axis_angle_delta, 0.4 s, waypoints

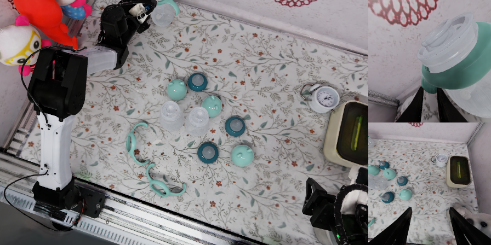R 236 -302 231, 69 6 -72, 10 -100 0, 71. L 668 312 79, 99 -7 -16, -15 -76 -63, 27. Camera 156 7 762, 22 6 -97, 31 -95 1

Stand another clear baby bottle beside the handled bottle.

right position: 0.0 0.0 0.0; rotation: 0.79 -0.51 -0.33 0.1; gripper: 7.2
left position: -5.4 0.0 3.6; rotation: -0.18 0.98 0.06 2.9; gripper: 2.8
